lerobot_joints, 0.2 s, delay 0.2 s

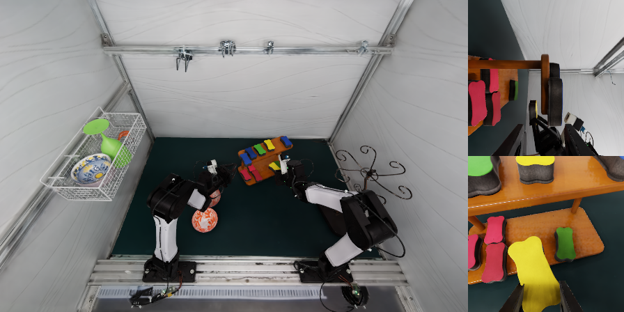R joints 20 91 44 14 5 4, 417 -172 110, 81 19 -55, 22 -97 -1, 31. L joints -24 114 39 74 20 -89, 415 53 141, 71 -70 -1, -1 -2 100, 40. Camera -150 53 875, 66 0 -75, 0 -100 0
{"right_j1.pos": 20.1, "right_j2.pos": 91.4, "right_j3.pos": 43.9, "right_j4.pos": 13.8, "right_j5.pos": 5.3, "right_j6.pos": 3.9, "right_grip.pos": 35, "left_j1.pos": -24.1, "left_j2.pos": 114.0, "left_j3.pos": 39.4, "left_j4.pos": 74.0, "left_j5.pos": 20.0, "left_j6.pos": -88.8, "left_grip.pos": 45}

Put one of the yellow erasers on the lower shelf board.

{"right_j1.pos": 21.1, "right_j2.pos": 106.0, "right_j3.pos": 47.2, "right_j4.pos": 26.9, "right_j5.pos": 3.9, "right_j6.pos": 2.4, "right_grip.pos": 28, "left_j1.pos": -24.1, "left_j2.pos": 114.0, "left_j3.pos": 39.4, "left_j4.pos": 74.0, "left_j5.pos": 20.0, "left_j6.pos": -88.8, "left_grip.pos": 45}
